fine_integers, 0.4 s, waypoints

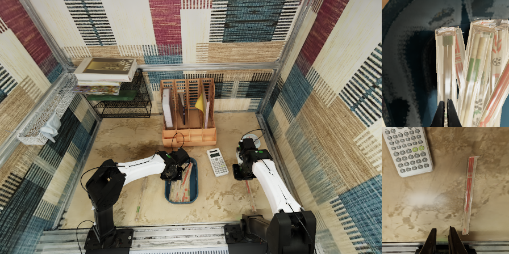R 218 -297 127, 14 0 -99, 0 -100 0, 18. L 264 31 38, 16 -1 -99, -11 -99 -1, 3. Camera -112 -59 915, 63 -1 -77, -3 -100 -1
21792,-29745,12722,-31330,-40,-2159,1766,26383,3099,3790,31255,-1732,2564,338

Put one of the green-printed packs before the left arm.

21785,-29745,12715,-31330,-40,-2157,1768,26383,3017,4165,31257,-1771,2544,1850
